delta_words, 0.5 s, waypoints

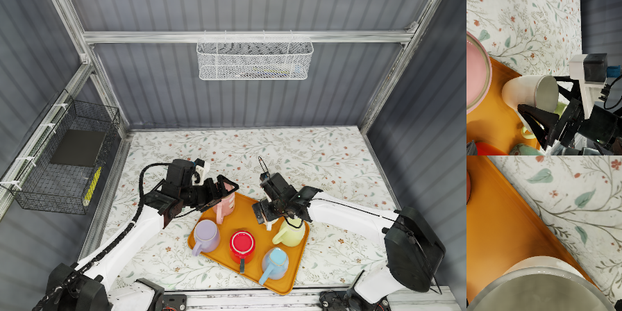R 122 793 407, -19 88 43, 92 1 40, 97. L -28 681 397, 77 53 36, 58 -82 -3, 97. Camera 882, -1 78 63, 100 1 0

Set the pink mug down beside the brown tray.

R right 8 up 9 near 11 tipnear 1 tipright 1 open 1 L left 12 down 12 away 2 tipaway 2 cw 1 tipleft 11 close 1
